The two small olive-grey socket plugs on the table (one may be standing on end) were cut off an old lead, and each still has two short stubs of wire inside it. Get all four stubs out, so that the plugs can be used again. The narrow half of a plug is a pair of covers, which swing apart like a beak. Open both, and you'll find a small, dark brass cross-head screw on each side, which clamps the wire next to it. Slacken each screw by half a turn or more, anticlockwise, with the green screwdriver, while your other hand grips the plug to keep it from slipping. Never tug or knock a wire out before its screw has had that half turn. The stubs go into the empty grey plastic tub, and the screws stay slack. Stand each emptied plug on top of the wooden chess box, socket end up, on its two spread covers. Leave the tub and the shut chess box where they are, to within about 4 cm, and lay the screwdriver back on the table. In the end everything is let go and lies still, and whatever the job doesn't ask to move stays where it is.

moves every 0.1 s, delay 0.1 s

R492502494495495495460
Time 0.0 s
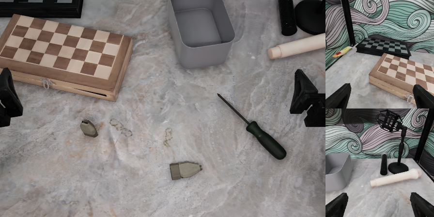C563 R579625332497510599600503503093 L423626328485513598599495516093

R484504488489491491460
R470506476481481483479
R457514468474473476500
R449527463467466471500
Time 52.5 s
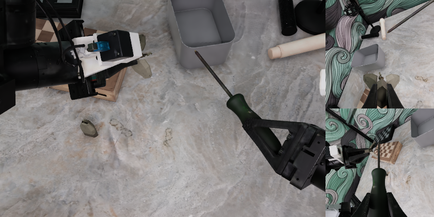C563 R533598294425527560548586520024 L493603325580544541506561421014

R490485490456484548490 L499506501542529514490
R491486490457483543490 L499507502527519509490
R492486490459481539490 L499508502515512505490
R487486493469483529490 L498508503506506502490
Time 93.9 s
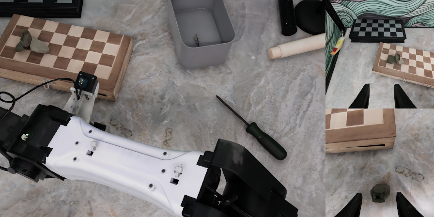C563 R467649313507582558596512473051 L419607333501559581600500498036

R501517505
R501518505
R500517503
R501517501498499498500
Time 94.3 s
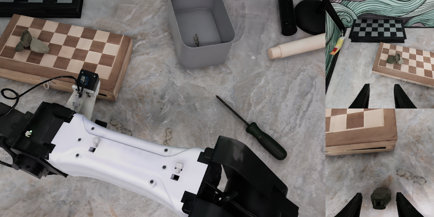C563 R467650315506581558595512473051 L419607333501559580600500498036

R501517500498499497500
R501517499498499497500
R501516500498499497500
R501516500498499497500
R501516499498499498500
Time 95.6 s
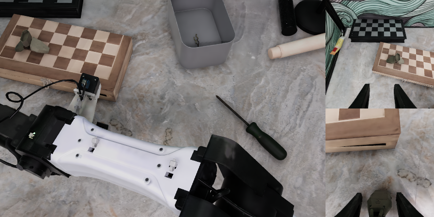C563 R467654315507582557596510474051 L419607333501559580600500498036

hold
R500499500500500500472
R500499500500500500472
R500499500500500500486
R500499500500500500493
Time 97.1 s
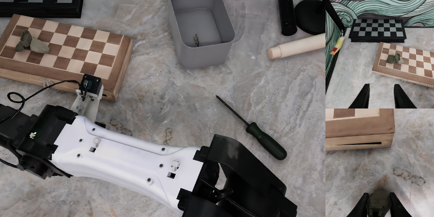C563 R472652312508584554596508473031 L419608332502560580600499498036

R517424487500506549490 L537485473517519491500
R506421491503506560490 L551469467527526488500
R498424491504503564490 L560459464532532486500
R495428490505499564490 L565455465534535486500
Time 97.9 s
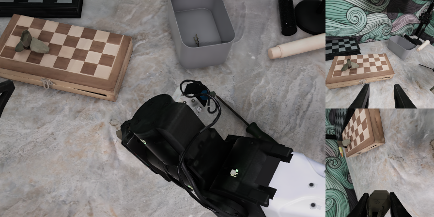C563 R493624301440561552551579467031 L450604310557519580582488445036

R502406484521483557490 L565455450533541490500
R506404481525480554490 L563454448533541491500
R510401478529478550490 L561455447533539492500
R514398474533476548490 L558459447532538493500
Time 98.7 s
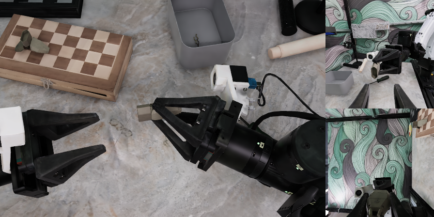C563 R502592297408486537486599502031 L489592287597487521523511403036

R503467481512493511490 L512474505511497496500
R503476485509495508490 L505481506508496497500
R503481488507496506490 L501486505507497497500
R502483490506497505490 L501487504506498497500
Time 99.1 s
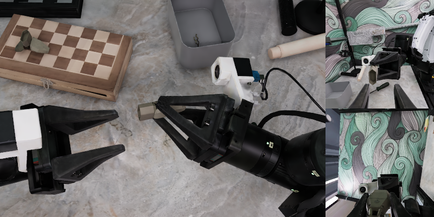C563 R502588294408479532480598507031 L492589288597484521524516404036

R502485492505498505490 L501487503505498497500
R502488494504499504490 L500486502505498497500
R502491496503499503490 L500487501505498498500
R502494498 L500490500504499498500
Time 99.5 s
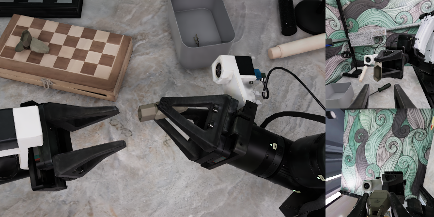C563 R502585293408474530476597510031 L492587289596483522525518405036

R501496499 L500494499
L499497499
hold
hold
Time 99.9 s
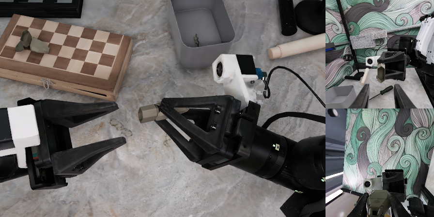C563 R503584292408473528475596511031 L492586289596481522526520406036

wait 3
L503500501
L507499502
L513498504500500501500
L516499506
L514503508498498502500
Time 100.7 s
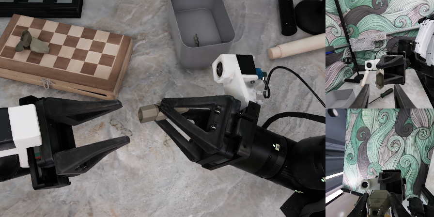C563 R503584292408473528475596511031 L495582288596479520525523406036

L512507509497498503500
L511508508496498503500
L512508508496498503500
L511508507496499503500
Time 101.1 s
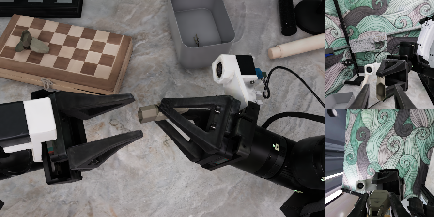C563 R502584292408474528476596510031 L498581289596479521525523406036

L510509507496499503500
L510509507497499502500
L508509505497499502500
L506508505497499502500
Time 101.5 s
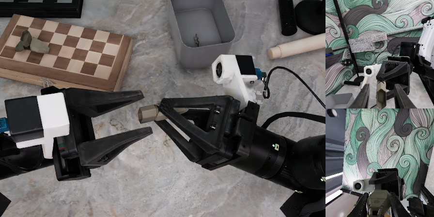C563 R502584292408474528476596510031 L501582290596481521525522406036

L503506504
L503506503
L503507503
L503507503
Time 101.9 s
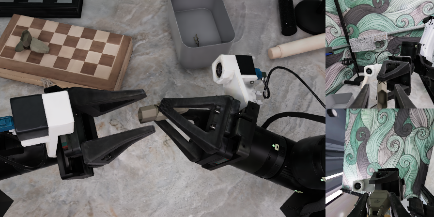C563 R502584292408474528476596510031 L501582291596480522526522406036

L502507503
L502505502
L501503500
hold
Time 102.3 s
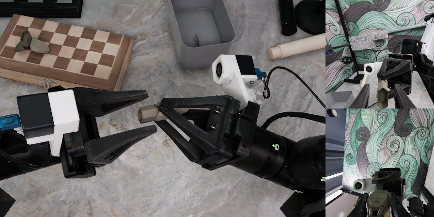C563 R502584292408474528476596510031 L501583291596482522526521406036

hold
hold
hold
L500500500500500500464
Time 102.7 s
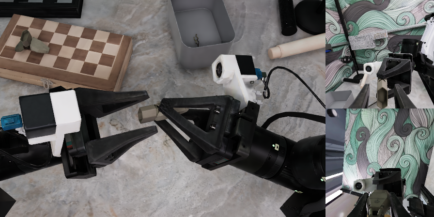C563 R502584292408474528476596510031 L501583291596482522526521406036

L500500500500500500464
L500500500500500500486
L500500500500500500488
L500500500500500500488
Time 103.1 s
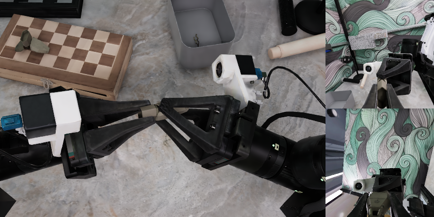C563 R502584292408474529476596511031 L501583291596482522526521406014

L500500500500500500488
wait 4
R500500500500500500520
R500500500500500500520
R500500500500500500514
R500502499
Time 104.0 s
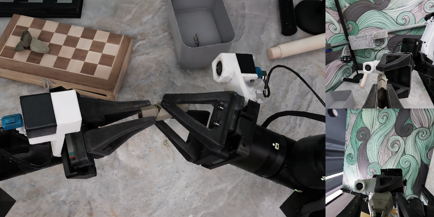C563 R502583292408473528475596511050 L501584291596483522526520406014

R500503499
R501503500
R501502500
R501502499
R501503498500499498500 L500499500500501500490
R501503497501498498500 L500499500500502500490
R502504495502495496500 L500499500500504500490
R503506494502493494500 L499498499500507501490
R504506492503492493500 L499497498500508501490
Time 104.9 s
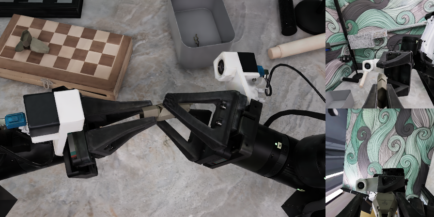C563 R503583292407474527476596512050 L502585291597484520523520405014

R503505490503491492500 L498496498499509500490
R501506491503491493500 L499497497499509500490
R500506492503492493500 L499498497499508500490
R498505495502494495500 L498497496499506500490
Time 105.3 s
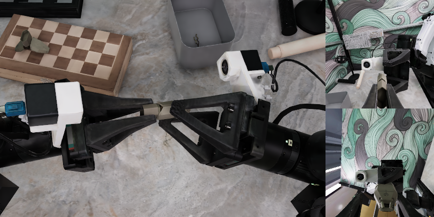C563 R505584289404478519480597512050 L502584292598485514517519403014

R498502497502496497500 L498496496500504499490
R498499498502498498500 L498496497
R499498500 L498497498
R499498500 L498498499
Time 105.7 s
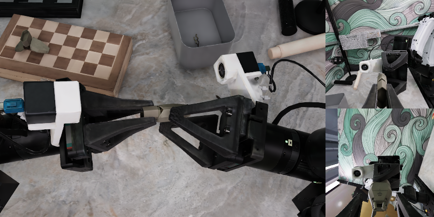C563 R505585288403480516482598512050 L502584291598484511514519403014

R500498500
hold
hold
hold
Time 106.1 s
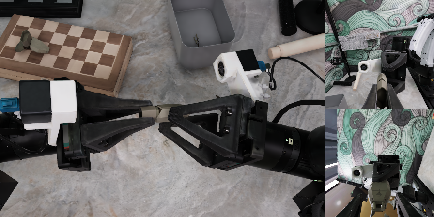C563 R505585288403481516483598513050 L502583291598484511514519403014

hold
hold
R500499501500500500476
R500499501500500500476
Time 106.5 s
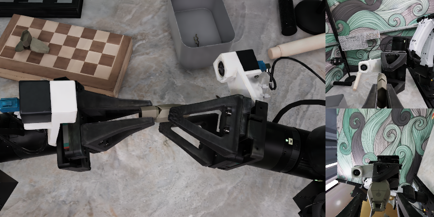C563 R505585288403481516483598513038 L502583291598484511514519403014

R500499500500500500488
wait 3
R500500500500500501506
hold
R500500500500503501500 L500501501500497500490
R500500500499505501500 L500501501500495500490
R501500500498511502500 L500501501501490499490
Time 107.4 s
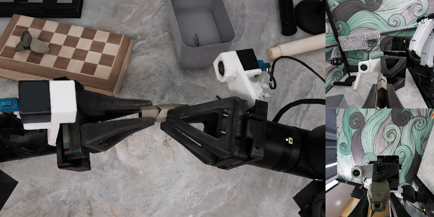C563 R505585289403481517483598513030 L501583291598483512515519403014

R502500500498515503500 L500502501502487499490
R502503499497518504500 L500504500502484498490
R502504500496519504500 L500505501502483498490
R502504501496519504500 L500505502501483498490
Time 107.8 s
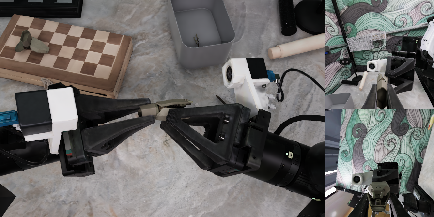C563 R505584289408479533483597515030 L501582291595481524528522406014

R502503501496519504500 L500505501501483498490
R501504501496518503500 L500506501501484499490
R501505500496516503500 L500507500501485499490
R502505499497512502500 L501507500500489500490
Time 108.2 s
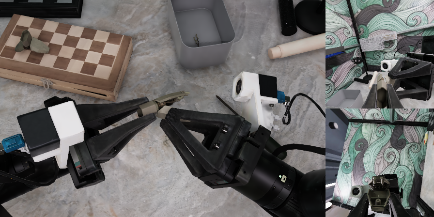C563 R505583289417477550482597516030 L501582292589477539544523413014

R502506499498507501500 L501508499500493501490
R501506497499503500500 L500508498500496501490
R500506497 L500508497
R500506497499500500520 L500508496
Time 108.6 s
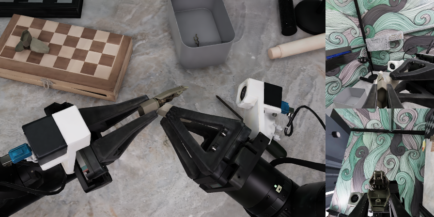C563 R505583290420477556482597515030 L501582292587476544549523416014

R500506497500500500520 L500508496
R500506497500500500512 L500506497
R500507498
R500504500 L500498499
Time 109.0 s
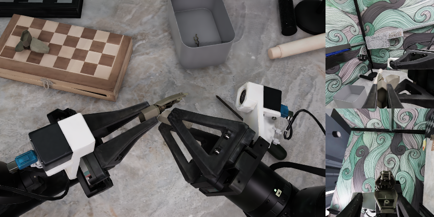C563 R505584288420476555481597515049 L501584291587478544549524416014

R499504501 L500497499
R499504501 L500497499
R499504501 L500498499
R499502503500498498500 L500498499500503500490
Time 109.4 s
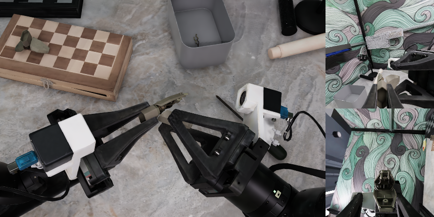C563 R505584288420476556482597515049 L501584291587478544549524416014

R499501505500495498500 L500498499499504500490
R499500509501491497500 L500498499499508501490
R498499511501488496500 L500498500498511501490
R495496510501484496500 L501497500497513501490
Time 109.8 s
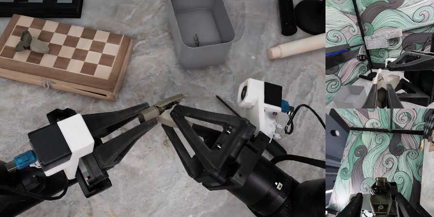C563 R506586292418479554485598516049 L501585292588479542546524415014

R492491507501481497500 L503496498497515501490
R491491503501482498500 L505496497497514502490
R492493500501484498500 L505497497497513502490
R493493496500487499500 L505497497498510501490
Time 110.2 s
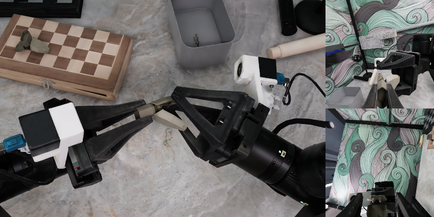C563 R506587296412481543486598514049 L500584291592480533537523410014

R495491496501491501500 L504498499498507501490
R496489497501494502500 L503498500498505500490
R497490499500497502500 L502497502499503500490
R499489500 L502496503
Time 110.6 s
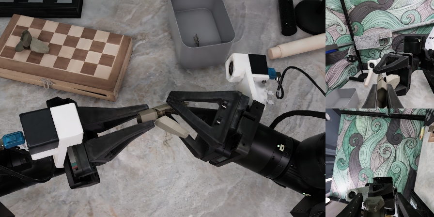C563 R505587295409482537487598514049 L501584290594481528532522408014

R499488501 L502497503
R499490501 L501498501
R500494501
hold
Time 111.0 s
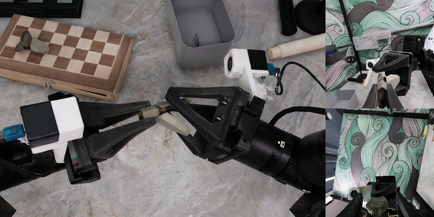C563 R504584295409480536484598514049 L502583291594481527531522408014

hold
hold
hold
R500501500500500499476
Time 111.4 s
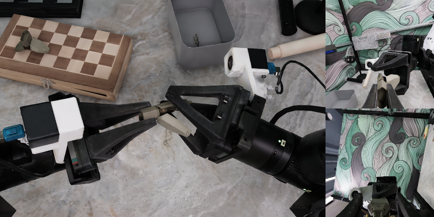C563 R504584295409480536484598514049 L502584291594481527531522407014

R500500500500500499476
R501500500500500500488
hold
hold
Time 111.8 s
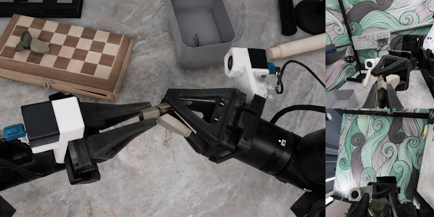C563 R504584295409481536484598513030 L502584291595481527531521407014

hold
R500500500501500500506
hold
R500500500501497499500 L500500501500502500490
R500500500501494499500 L500500501499505501490
R499500501502489498500 L500499501499509502490
R498501501502485497500 L499500502498512502490
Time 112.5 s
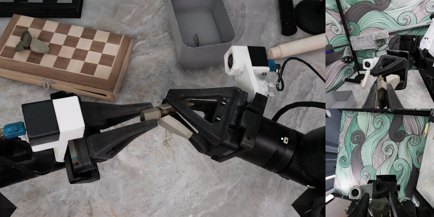C563 R505584295407481531485598514030 L502583291596482522526521406014

R498501501502482497500 L498501501498514503490
R498502498502481496500 L498502499498516503490
R498502496502480496500 L498502497498516503490
R498503496502479496500 L498502496498517503490
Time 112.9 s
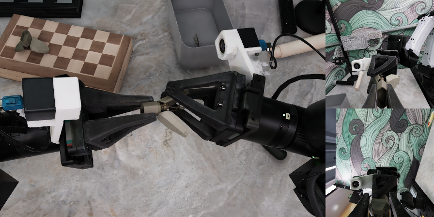C563 R504583297403483515485598514030 L502583292598485509512519403014

R498503496502479496500 L498503496498516503490
R498503495501480496500 L498502496498516503490
R499502494500484497500 L498502494499513502490
R499502493500489498500 L498502494499509502490
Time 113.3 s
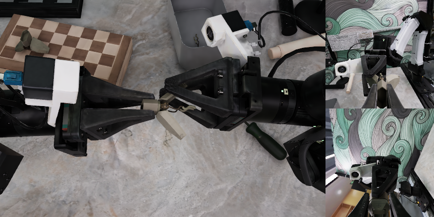C563 R504583297401486498486598514030 L502583293599487495498517401014

R499503494499493499500 L498502495500505501490
R500502497499496499500 L498502497
R500502499499497499520 L498502499
R500502500498498500520 L498502500
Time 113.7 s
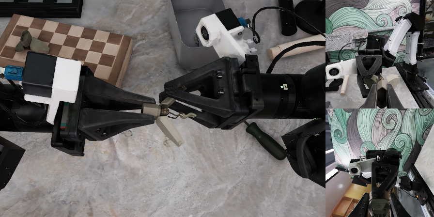C563 R504583295401487492486598513037 L502583291599488491493516402014

R499502501499499500512 L499502500
R498502501 L500503499
R498502501 L501503499
L501503500
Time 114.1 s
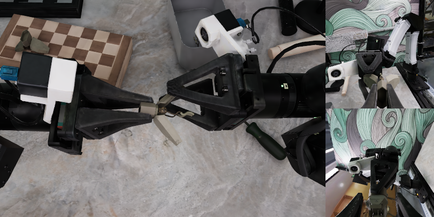C563 R504584296401487491486598512049 L501583291599487491493518402014

L500503500
L500502500
R505501501 L497501500
R511501501 L494501500
